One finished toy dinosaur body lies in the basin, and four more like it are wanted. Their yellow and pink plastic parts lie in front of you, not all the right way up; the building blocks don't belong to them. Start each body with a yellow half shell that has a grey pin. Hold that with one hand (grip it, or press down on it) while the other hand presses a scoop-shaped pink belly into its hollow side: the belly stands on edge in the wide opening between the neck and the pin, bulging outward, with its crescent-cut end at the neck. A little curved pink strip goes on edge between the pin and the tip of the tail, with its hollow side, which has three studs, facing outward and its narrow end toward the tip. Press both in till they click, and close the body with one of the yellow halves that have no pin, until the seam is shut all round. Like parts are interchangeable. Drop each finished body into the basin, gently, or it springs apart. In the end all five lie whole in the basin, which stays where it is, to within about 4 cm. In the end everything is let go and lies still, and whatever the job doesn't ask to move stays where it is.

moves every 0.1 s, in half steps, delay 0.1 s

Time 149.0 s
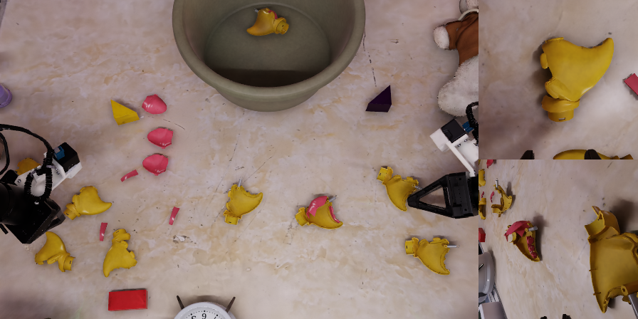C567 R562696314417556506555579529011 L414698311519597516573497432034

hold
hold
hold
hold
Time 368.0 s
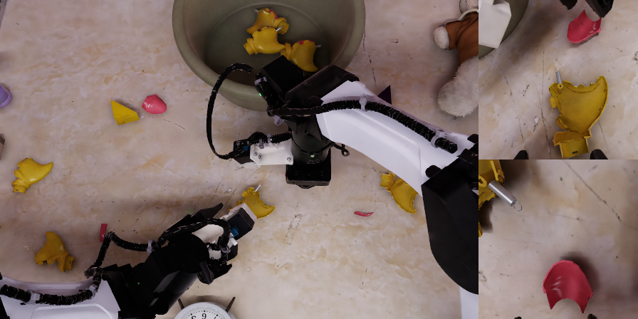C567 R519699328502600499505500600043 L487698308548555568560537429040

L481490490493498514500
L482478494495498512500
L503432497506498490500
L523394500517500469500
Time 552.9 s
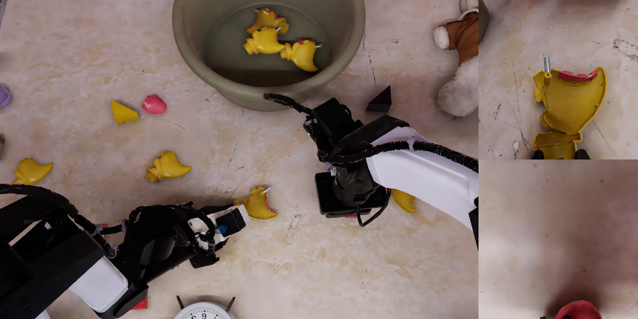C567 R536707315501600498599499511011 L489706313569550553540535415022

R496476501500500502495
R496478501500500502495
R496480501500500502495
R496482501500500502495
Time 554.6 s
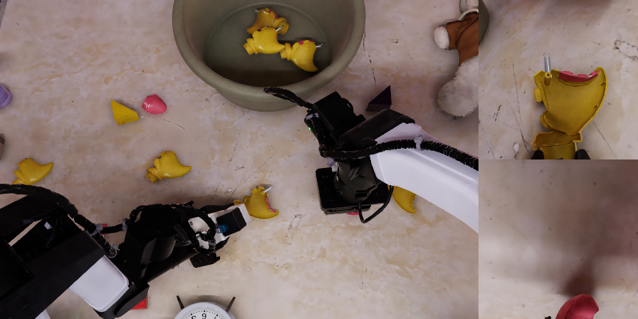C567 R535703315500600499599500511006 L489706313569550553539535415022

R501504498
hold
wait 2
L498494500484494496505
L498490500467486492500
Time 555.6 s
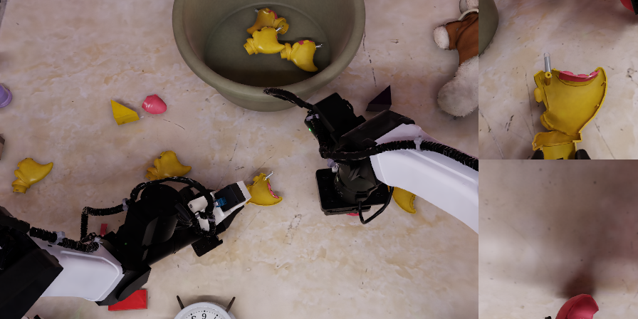C567 R536704315500600499599500511005 L490700317569553549547518413022

L491532471443504496500
L497520472462504497500
L499512473477504498500
L499506482487502497500
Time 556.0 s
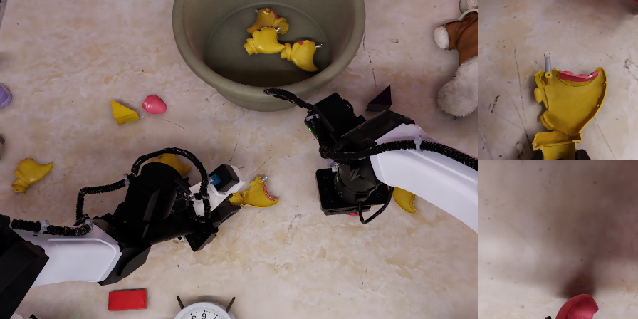C567 R536704315500600499599500511005 L489704316570562536547497412022

L499500488491502496500
L499500490493502498500
L498500492493502498500
L499500494
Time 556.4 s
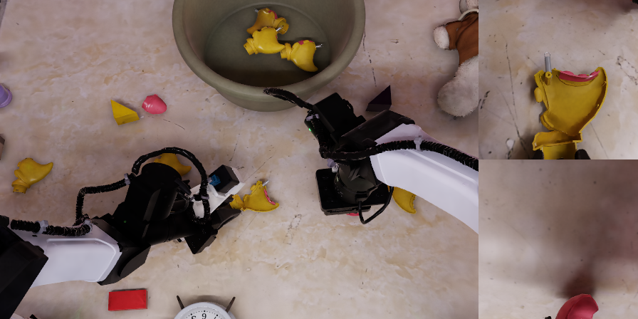C567 R536704315500600499599500511005 L489704314571562533546494412022

hold
hold
hold
hold
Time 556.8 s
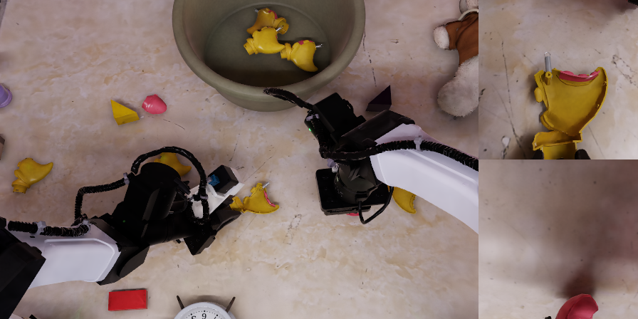C567 R536704315500600499599500511005 L489704314572562531546492412022

hold
R477472514508506515505
R452444531518512529500
R438422532526528547500
R434406531536542559500
R434410525533546566500
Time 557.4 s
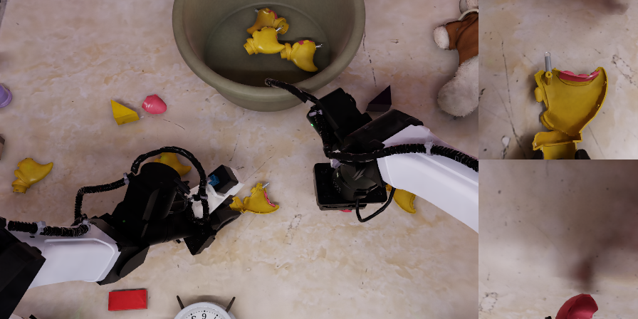C567 R531698317489599505599511504005 L489704314572562531546492412022

R436426516525546568500
R433438519519542567500
R431442520515538568500
R427440522513532567500
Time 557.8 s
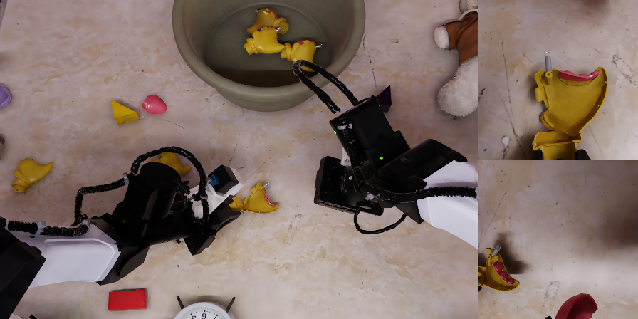C567 R525690316464591521591539485005 L489704314572562531546492412022

R425436523513528567500
R425436523512522565500
R427436522512518563500
R429438522511514561500
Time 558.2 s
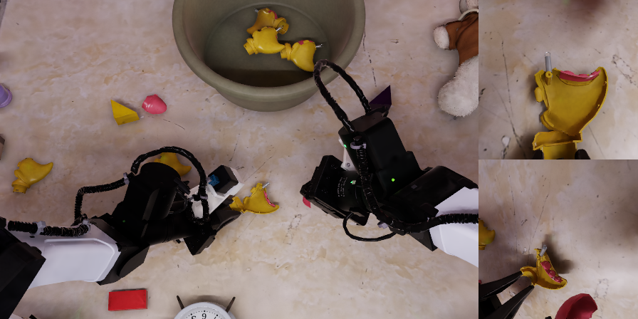C567 R518687316446579529574561472005 L489704314572562531546492412022

R429436522511512559500
R438448526508516549500
R446458532508518541500
R419476531506510532500
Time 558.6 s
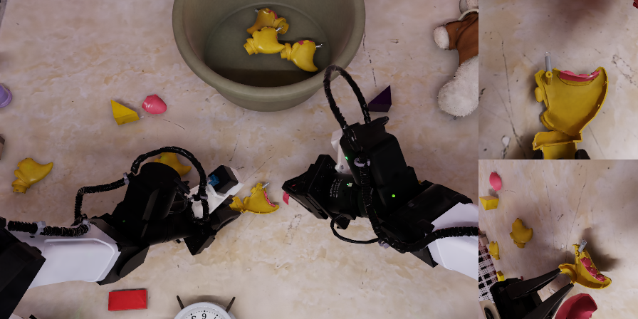C567 R511684317433565534556576467005 L489704314572562531546492412022

R391492525502500526500
R404516522500498516500
R432522532502502510500
R464508536506506509500
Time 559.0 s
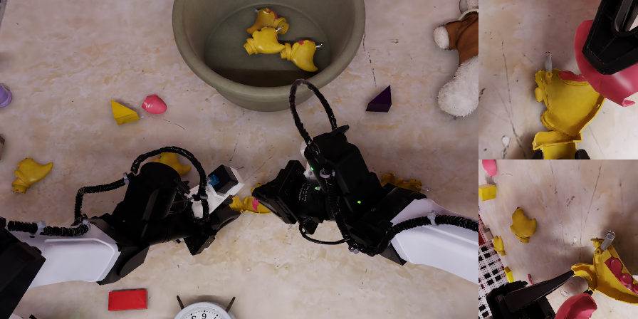C567 R499691316428564529552576461005 L489704314572562531546492412022

R475498533508506506500
R478480528510504508500
R478470526513502509500
R477470524513502509500
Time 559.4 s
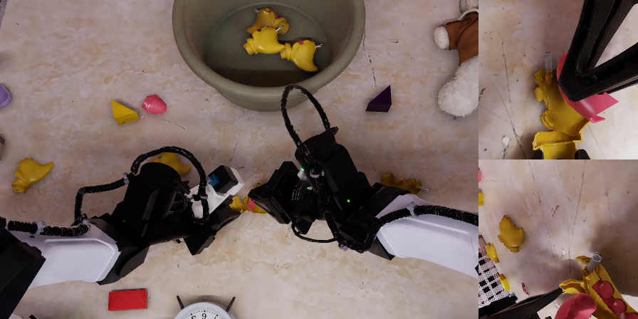C567 R498696318430565528552575458005 L489704314572562531546492412022

R479472524512502507500
R481474523512502507500
R481474521512502507500
R484478518510500506500
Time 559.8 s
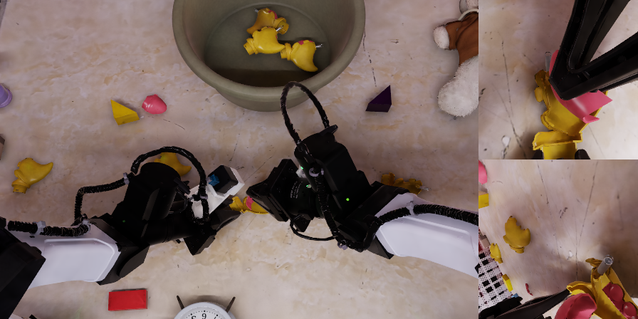C567 R497695319429563530551576460005 L489704314572562531546492412022

R488486511507500504500
R495494505
hold
hold
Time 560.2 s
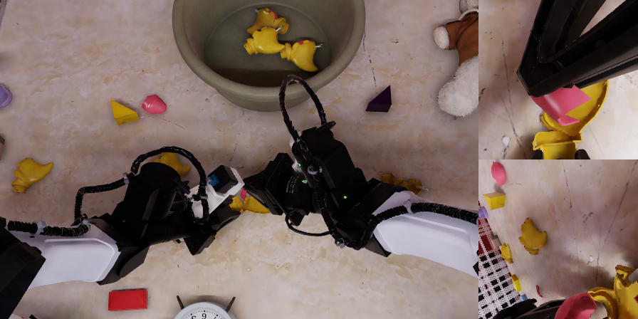C567 R495692321427560533549579463005 L489704314572562531546492412022

R503504497
R503504497
R503504497
R503504497
R503504497
R503504497
R503504497
R503504497
R503504497
R501504498
R501504498
R501504498
R501504498
R501504498
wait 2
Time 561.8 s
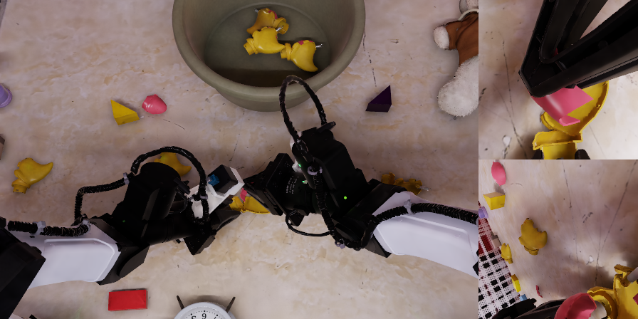C567 R496692321427560533549579463005 L489704314572562532546492412022

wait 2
R500508500501510489500
R499514502502520477500
R499518502504524474500
R501514512504526476500
R505506521504524484500
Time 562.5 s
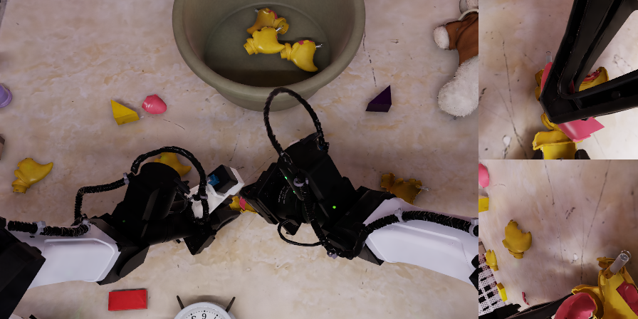C567 R495695318435567536555574461005 L489704314572562532546492412022

R505502521503520489500
R502496518503514495500
R498490515501510498500
R496488516502508500500
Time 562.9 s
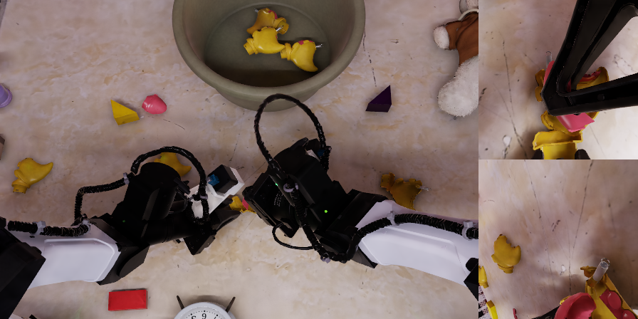C567 R496697319442571540557570458005 L489704314571562532546492412022

R494486516502508501500
R495490512502506501500
R497496505
hold
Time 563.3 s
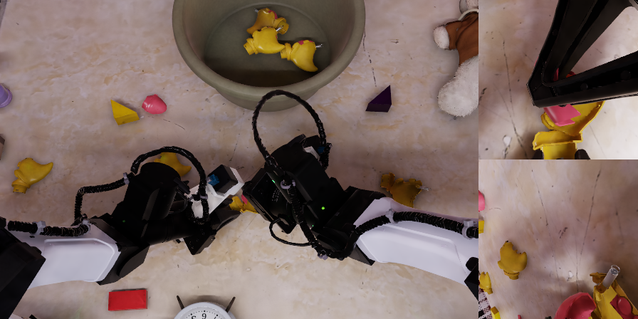C567 R496696321444571543556571457005 L489704314571562532546492412022

hold
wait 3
R500502498500502502500
R500506498499504502500
R500508498
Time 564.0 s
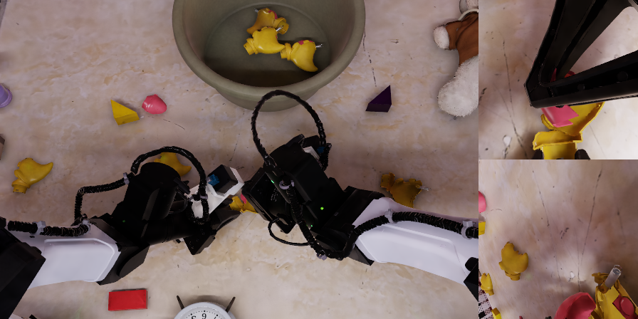C567 R496696321444571543556571457005 L489704314571562532546492412022

R502510500
R502510501
R502510501
R502514501
